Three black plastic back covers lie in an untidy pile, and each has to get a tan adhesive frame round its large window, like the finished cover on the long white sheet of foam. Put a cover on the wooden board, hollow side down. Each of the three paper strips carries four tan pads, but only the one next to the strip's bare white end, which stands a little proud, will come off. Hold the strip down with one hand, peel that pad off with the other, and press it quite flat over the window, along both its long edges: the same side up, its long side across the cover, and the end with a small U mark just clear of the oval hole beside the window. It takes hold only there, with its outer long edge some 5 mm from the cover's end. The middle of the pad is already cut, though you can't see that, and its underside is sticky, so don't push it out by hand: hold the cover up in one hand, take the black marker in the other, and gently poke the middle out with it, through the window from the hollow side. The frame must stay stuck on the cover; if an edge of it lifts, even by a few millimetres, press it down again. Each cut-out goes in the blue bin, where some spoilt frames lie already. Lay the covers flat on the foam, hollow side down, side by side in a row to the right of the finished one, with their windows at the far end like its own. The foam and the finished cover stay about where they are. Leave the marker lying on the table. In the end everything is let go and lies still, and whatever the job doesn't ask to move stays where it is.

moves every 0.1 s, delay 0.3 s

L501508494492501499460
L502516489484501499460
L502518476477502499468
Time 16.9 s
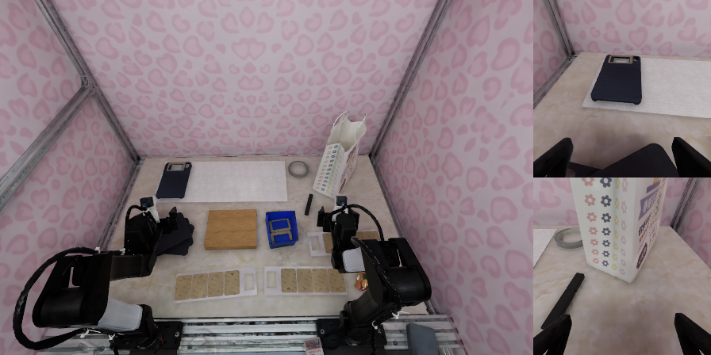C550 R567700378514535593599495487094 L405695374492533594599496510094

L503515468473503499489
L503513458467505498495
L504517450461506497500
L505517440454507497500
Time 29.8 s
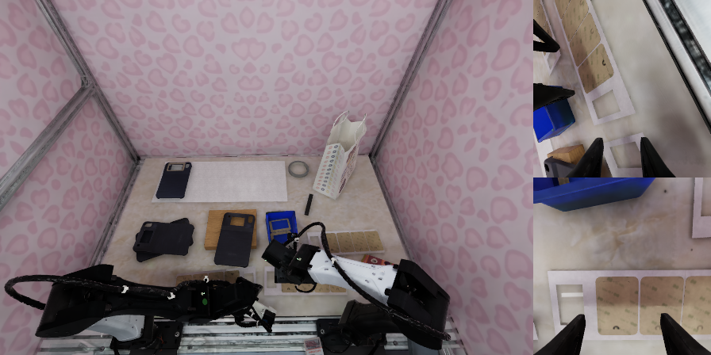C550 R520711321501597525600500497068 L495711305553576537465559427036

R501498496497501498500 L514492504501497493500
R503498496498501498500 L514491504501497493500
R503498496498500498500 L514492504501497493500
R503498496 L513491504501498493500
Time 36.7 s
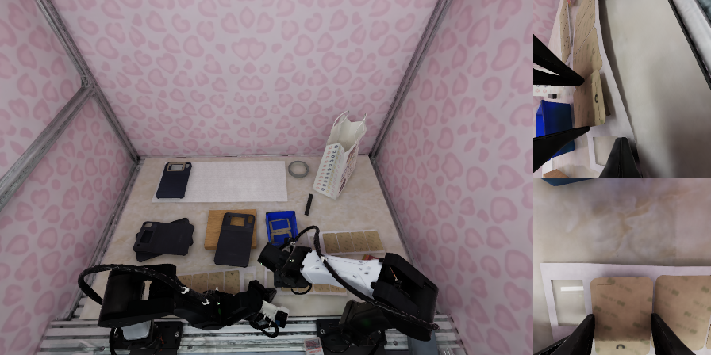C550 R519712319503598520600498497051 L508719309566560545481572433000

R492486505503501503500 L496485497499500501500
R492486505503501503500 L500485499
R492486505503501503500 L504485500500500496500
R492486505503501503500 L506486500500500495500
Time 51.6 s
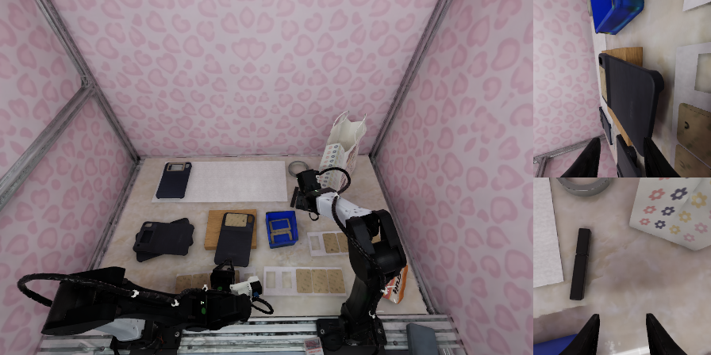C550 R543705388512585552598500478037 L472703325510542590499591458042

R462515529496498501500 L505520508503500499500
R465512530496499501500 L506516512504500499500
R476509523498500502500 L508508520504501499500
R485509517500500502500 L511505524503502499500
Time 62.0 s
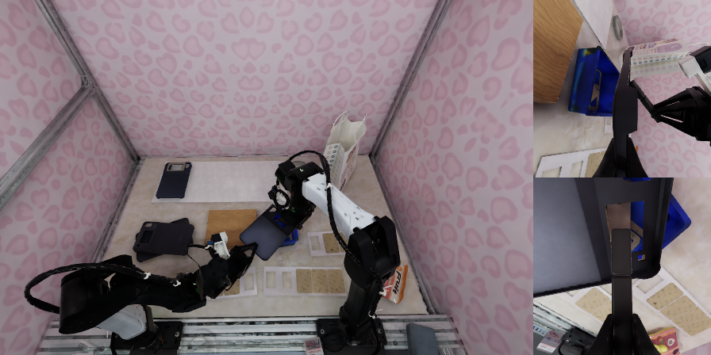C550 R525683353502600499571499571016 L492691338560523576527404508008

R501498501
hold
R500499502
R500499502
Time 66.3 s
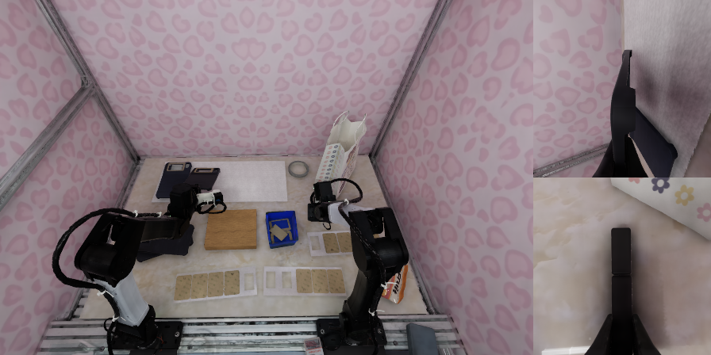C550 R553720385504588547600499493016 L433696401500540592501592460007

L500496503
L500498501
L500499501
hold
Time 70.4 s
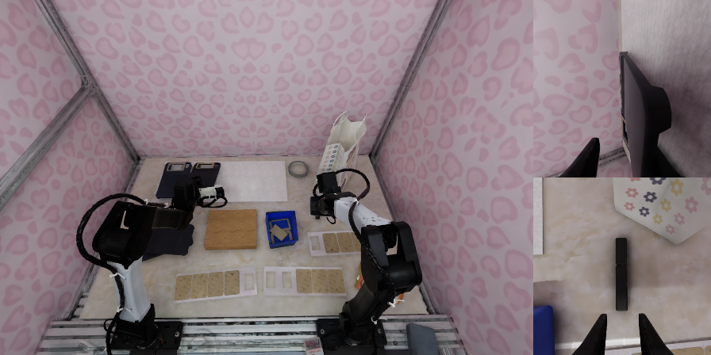C550 R553704382504588548600499493029 L433703411501542591500591458044

L494528480469498500500
L493529475465498501500
L492528475465498501500
L493528476466498501500
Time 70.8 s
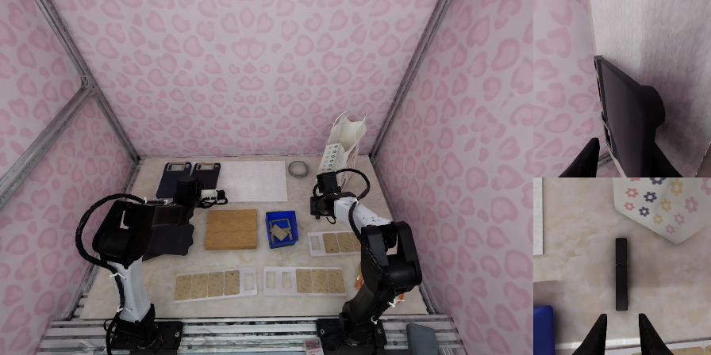C550 R553704382504588548600499493029 L434709409502557582499582443044

L493526480471498501500
L493523482475498501500
L493512485482497502500
L494500489489497502500
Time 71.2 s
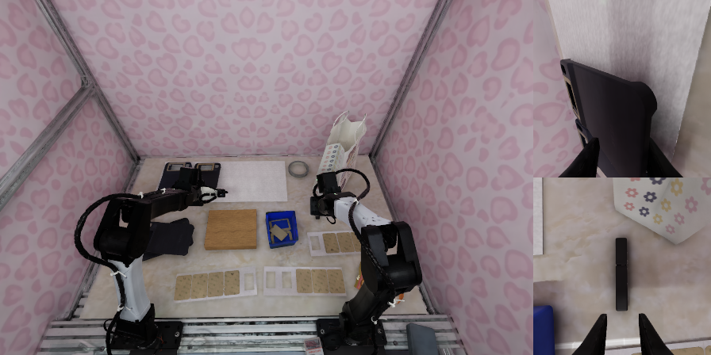C550 R553704382504588548600499493029 L434713407503579562500562421044

L494490490494497502500
L494484490497498502500
L493472487498498502500
L493458485499497501500
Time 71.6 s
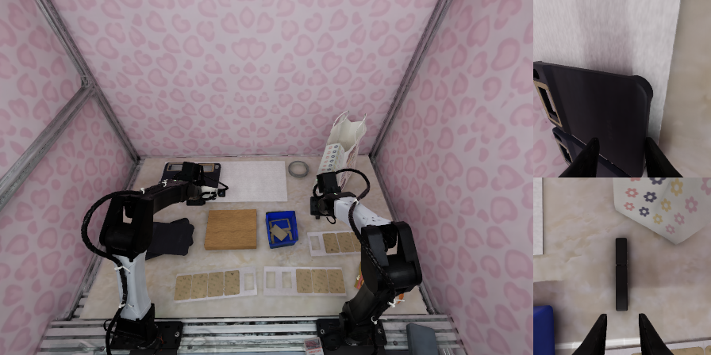C550 R553704382504588548600499493029 L433715405502586552500552414044

L486448475499483494500
L480446465499470488500
L469457446496451478500
L460474428492438472500
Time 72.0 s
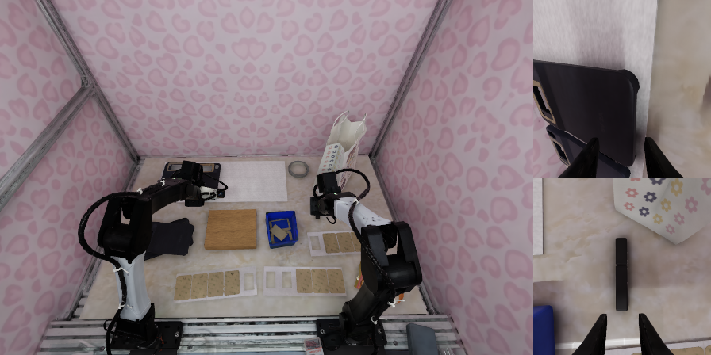C550 R553704382504588548600499493029 L433710401502588548503548412044

L454493416488434470500
L455500414487435471500
L461502410485433468500
L466502406483429465500
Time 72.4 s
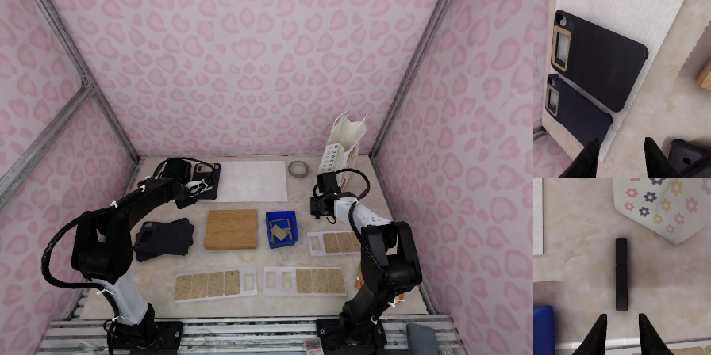C550 R553704382504588548600499493029 L424698386499588547555540426044

L463502412487440471500
L459504420491451479500
L472506444494470488500
L488506466495485494500
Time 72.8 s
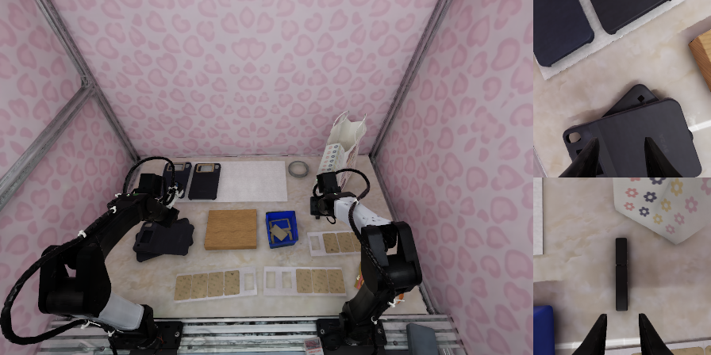C550 R553704382504588548600499493029 L411696363501593537597508476044

L500506483495495497500
L502506486495498499500
L501506486495499500500
L500506486495499501500
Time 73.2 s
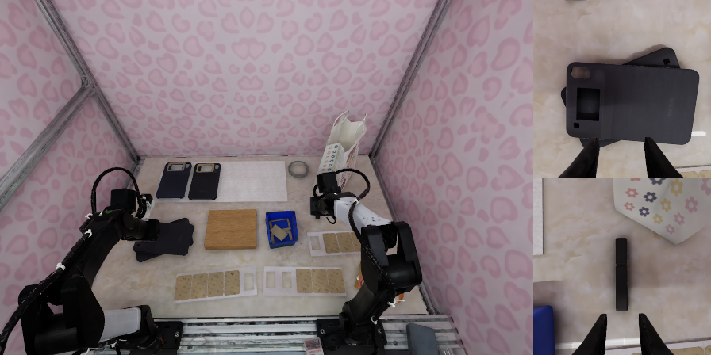C550 R553704382504588548600499493029 L403696352502593537600498501044

L500506488496500501500
L499503491497500501500
L499500495
L498498499
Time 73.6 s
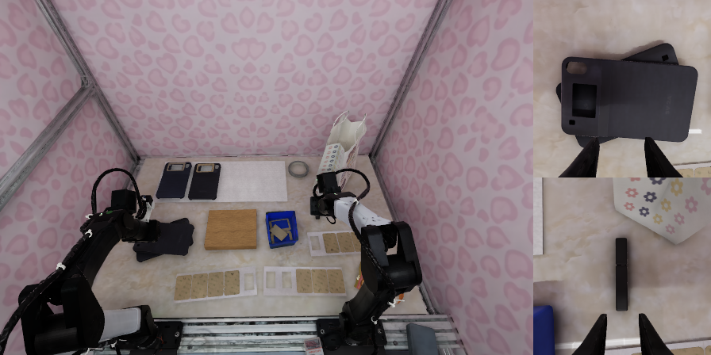C550 R553704382504588548600499493029 L404698350503594534600496502044

L498499500
hold
hold
hold
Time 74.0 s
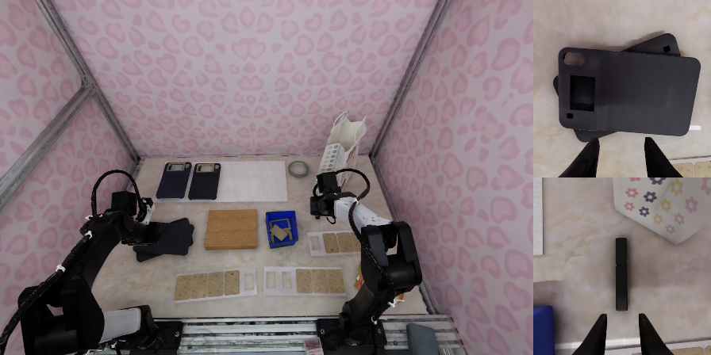C550 R553704382504588548600499493029 L404698349502595532600497503044

hold
L496505500496502500500
L493511499491504500500
L471523505483509500500
L450530513477513500500
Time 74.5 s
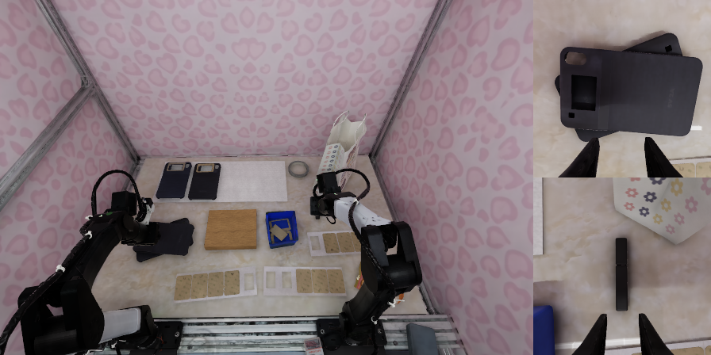C550 R553704382504588548600499493029 L403698349502595532600498502044

L444527522478511500500
L451521524482511500500
L471517522491507500500
L483517520499502501500
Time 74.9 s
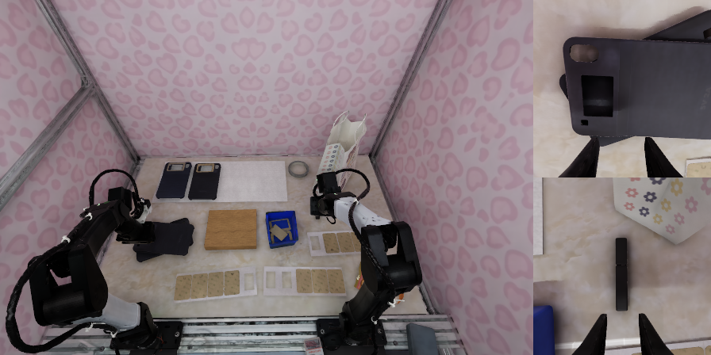C550 R553704382504588548600499493029 L390707352503599512600497498044

L494519507499500499500
L497520500497499499500
L498517496496499498500
L499514494496499498500
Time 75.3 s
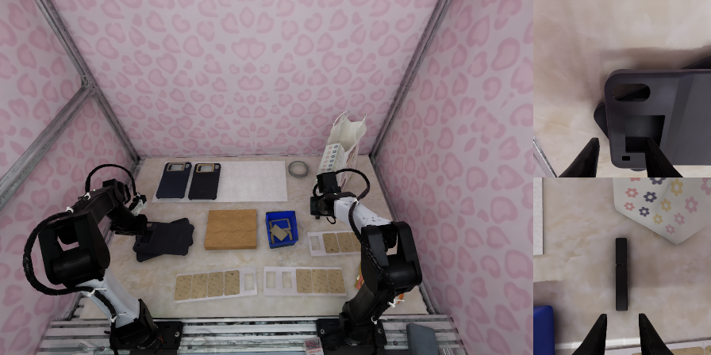C550 R553704382504588548600499493029 L384711359503600507600498493044

L499510495496499498500
L499509496497499499500
L499509495497499499500
L499509495497499499500
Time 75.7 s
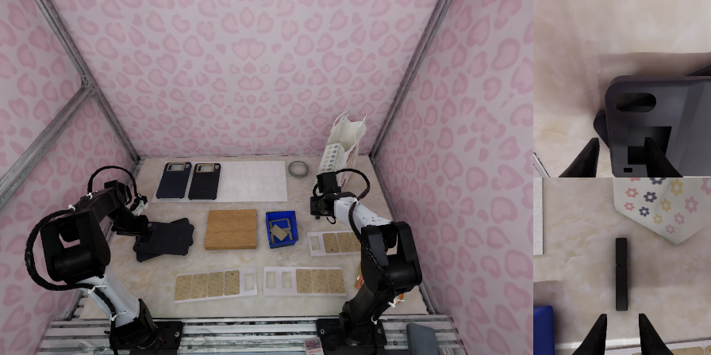C550 R553704382504588548600499493029 L384713359503600506600498494044

L499508495497499498500
L499505497
L500502498
hold
L501499501
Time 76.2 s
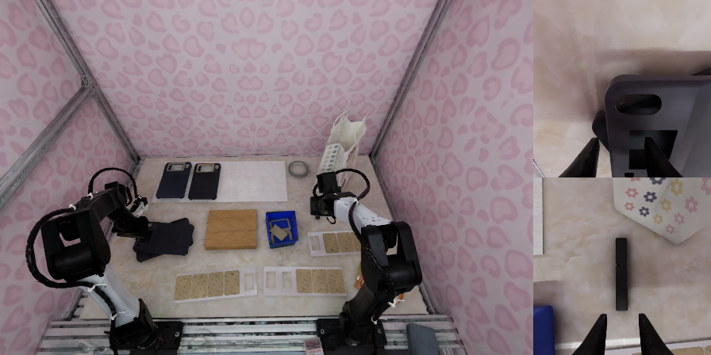C550 R553704382504588548600499493029 L383716358504600503600497495044

L501499501
L501499501
hold
L501499501
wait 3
L500499501500501500460
L500499501500500501460
L500498500500500501477
L500497499499500500484
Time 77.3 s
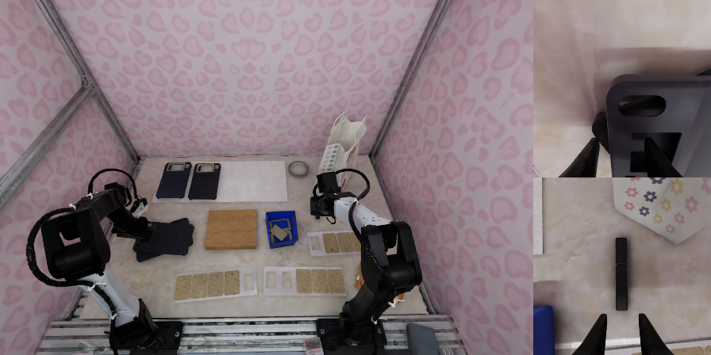C550 R553704382504588548600499493029 L383716358504600503600496495024

L501486496498499500484
L503476493497500499484
L515466496498507499490
L526460499499513500490
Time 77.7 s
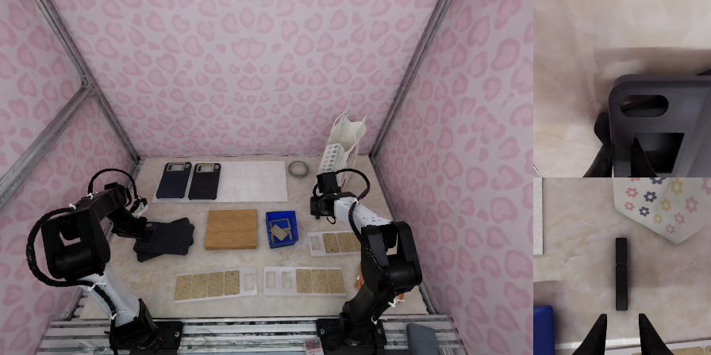C550 R553704382504588548600499493029 L383716358504600503600496494018

L547463507502526502490
L563469514503535503490
L573479516502541503490
L573485516502542503490
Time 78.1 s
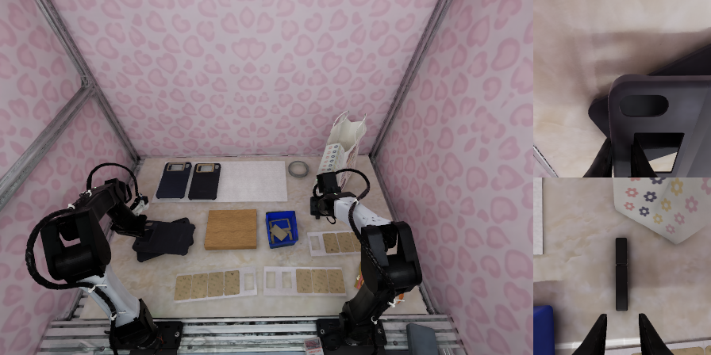C550 R553704382504588548600499493029 L389708358505600500599495485018

L571489515501541504490
L570494514500541504490
L570500513498541504490
L569502511497542504490
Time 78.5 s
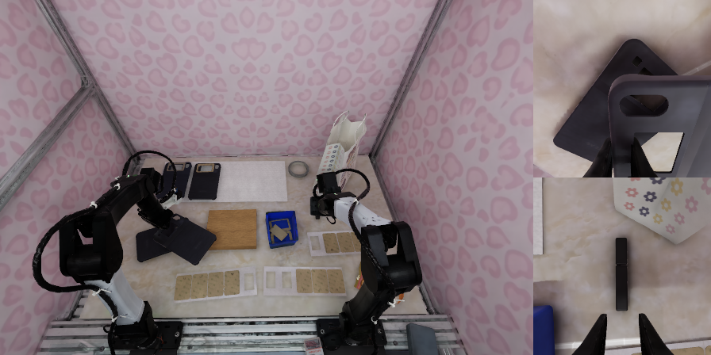C550 R553704382504588548600499493029 L415703363504600501582497443018

L568501510497542504490
L568499509498543504490
L569502510499543504490
L570505511500544505490
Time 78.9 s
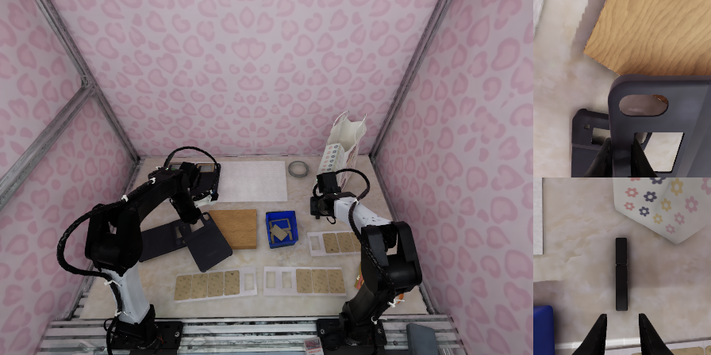C550 R553704382504588548600499493029 L440704368503600498549497413018

L561510513501538504490
L551512514502532503490
L530512511501519502490
L517509509502509502490
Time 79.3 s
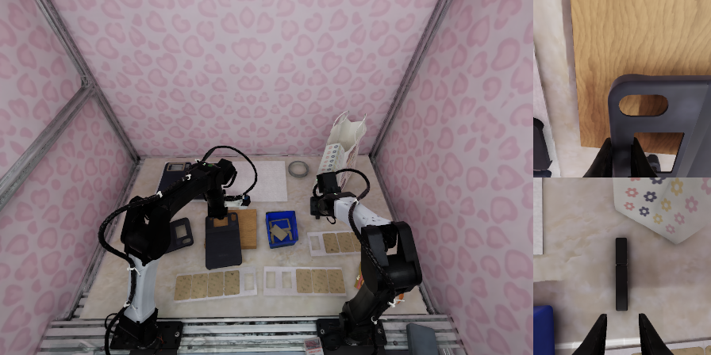C550 R553704382504588548600499493029 L466706373501600500506499400018

L505508504501503502490
L501507501500501503490
L500505501
L500504501
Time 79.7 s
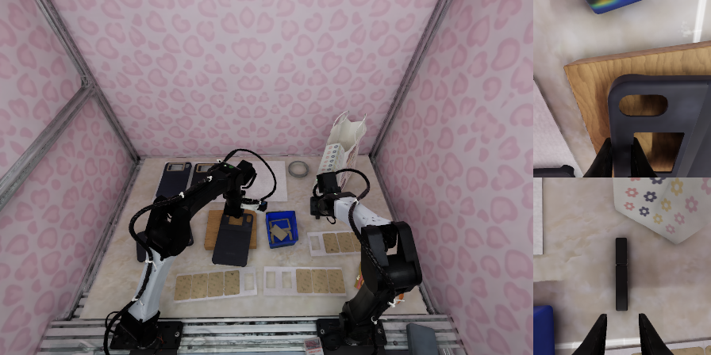C550 R553704382504588548600499493029 L474710376501600500491500400018

L501502502
L501501502
L501501502
hold
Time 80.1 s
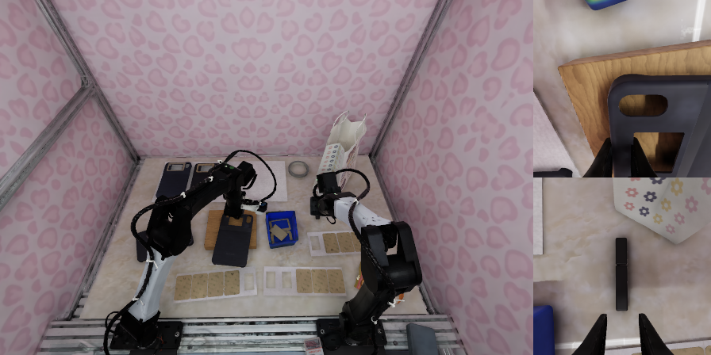C550 R553704382504588548600499493029 L474710376500600500491500400018

hold
hold
hold
hold
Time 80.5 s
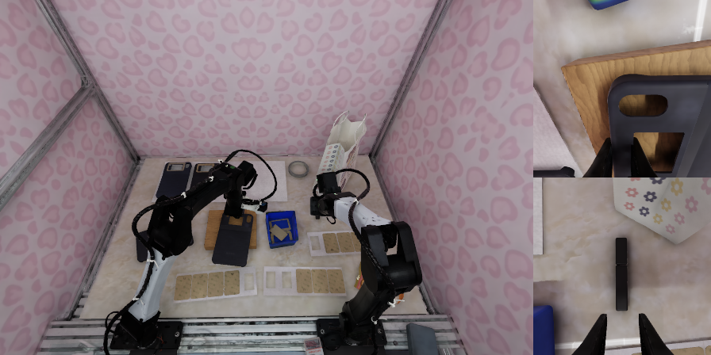C550 R553704382504588548600499493029 L474710376499600500491500400018

hold
R501502493496499500538 L500503500500500499520
R503504486493499501538 L500504500499500499520
R509511457485495501521 L501500500501500499517
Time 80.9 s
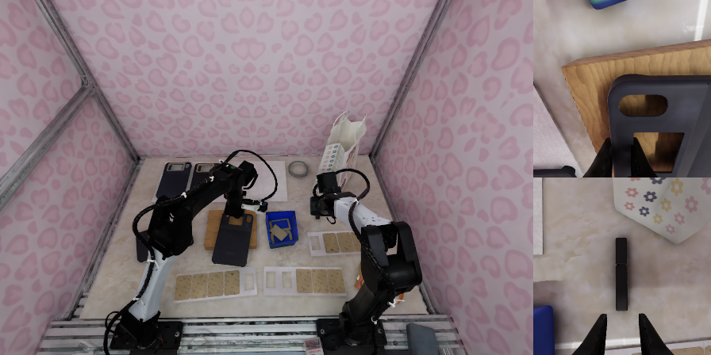C550 R553704382504588548600499493029 L474710376499600501491500400018

R515516432477492501500 L501495500502500499500
R521518416475490500500 L501481501504500497500
R523515415478489501500 L499468500506500495500
R516510444486493501500 L507456499512501492500
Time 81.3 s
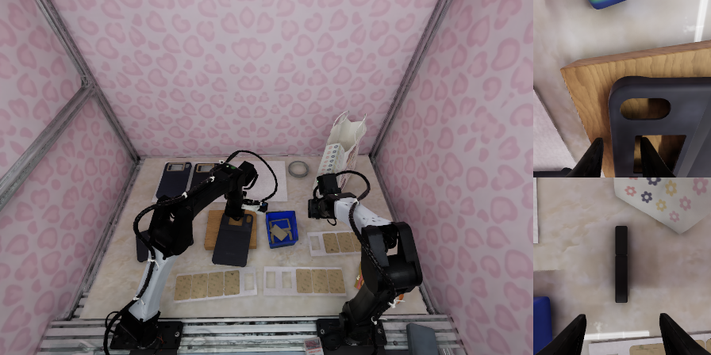C550 R555708373502592538600499496067 L474711377499600501491501400036

R509505472492497501500 L516445498517502489500
R502500493496498501500 L539440492525506486500
R499499496 L559442487529508485500
R499499496 L574453479532511486500
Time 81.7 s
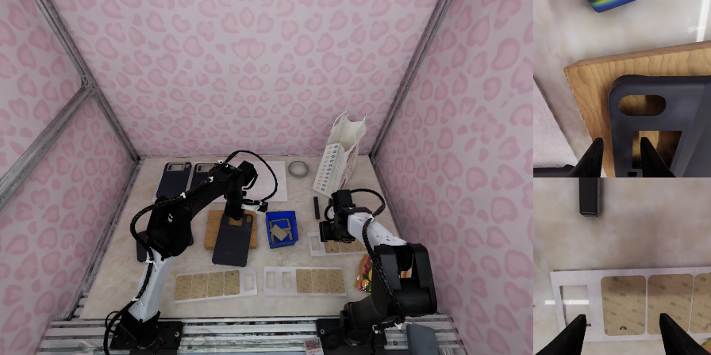C550 R562712355501597523600499500067 L475707376501600505489505401036

R499499496 L581460477533511486500
R499499496 L581466476534511485500
R499499496 L581466477535511482500
R499499497 L581470478536511480500
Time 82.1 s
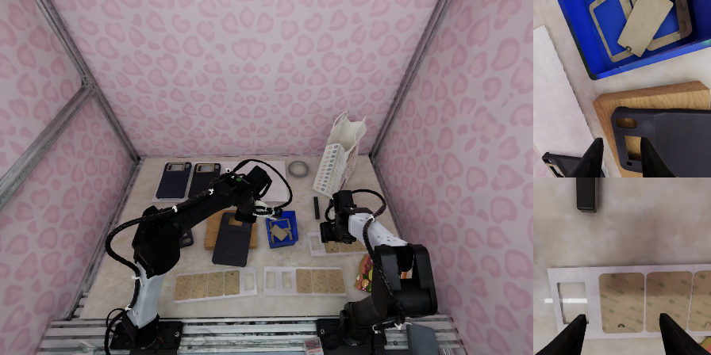C550 R562712355501597523600499500067 L492697367511596525477527406036

R500498499 L582471479536511477500
R500497502 L580477483539510473500
R500497503 L578483488542510469500
R500498502 L559512487526508482500
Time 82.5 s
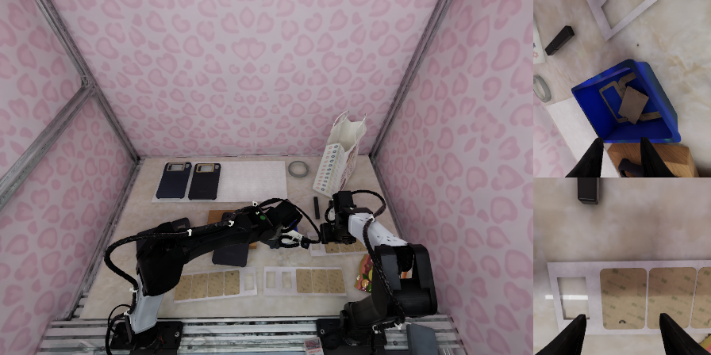C550 R562712353500598520600500502067 L520699350528584548462555426036

L542538485510507496500
L524524494504503499500
L515499502503500497500
L512476508504499492500
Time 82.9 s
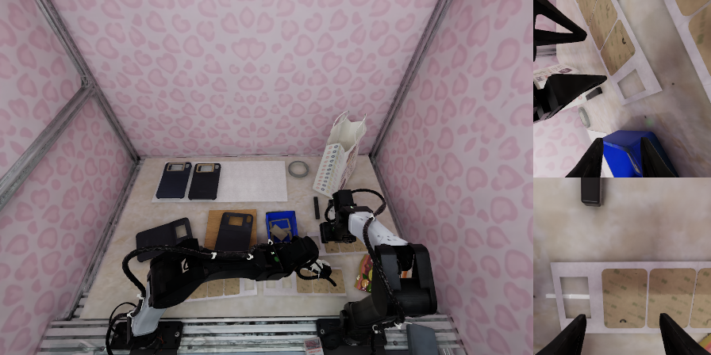C550 R561712354500598521600500502067 L537711340543567560459574447036

L510474509504499492500
L507478508503499493500
L507479508503499493500
L507479507503499493500
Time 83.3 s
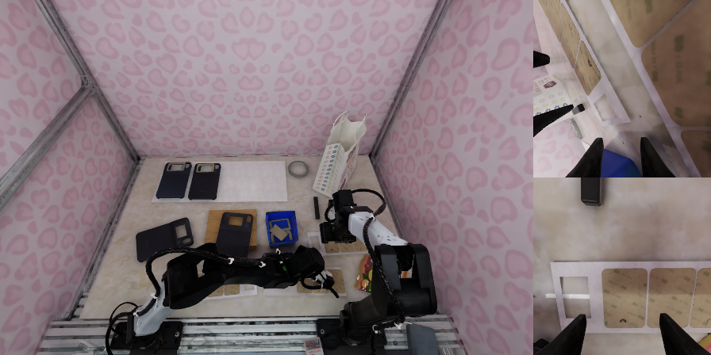C550 R561712354500598521600500502067 L539716339542569559455572447036

L507480506502499494500
L505482504502499495500
L504485503501499496500
L502488502501499497500
